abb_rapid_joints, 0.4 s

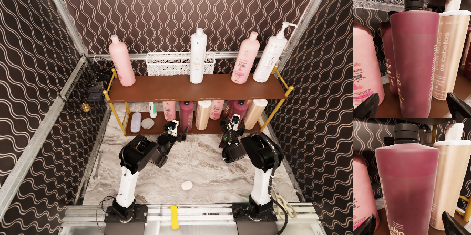R joints 19 115 39 84 46 -5, 455 -282 159, 88 -46 8, -47 -88 0, 92. L joints -33 122 44 83 -3 0, 437 39 141, 87 -49 8, -49 -87 0, 91. Camera -122 51 907, 63 1 -78, -1 -100 -2
T_ROB_R: MoveAbsJ [19.0,115.3,39.0,83.6,45.5,-5.1], vmax, fine, tool0;
T_ROB_R: g_MoveTo 91.8;
T_ROB_L: MoveAbsJ [-32.5,122.0,43.7,83.3,-3.0,-0.3], vmax, fine, tool0;
T_ROB_L: g_MoveTo 91.3;

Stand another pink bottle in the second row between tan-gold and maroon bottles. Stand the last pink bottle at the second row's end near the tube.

T_ROB_R: MoveAbsJ [20.4,93.5,23.9,74.7,39.9,-4.2], vmax, fine, tool0;
T_ROB_R: g_MoveTo 92.2;
T_ROB_L: MoveAbsJ [-32.1,99.9,32.1,72.0,-9.5,-0.2], vmax, fine, tool0;
T_ROB_L: g_MoveTo 92.2;
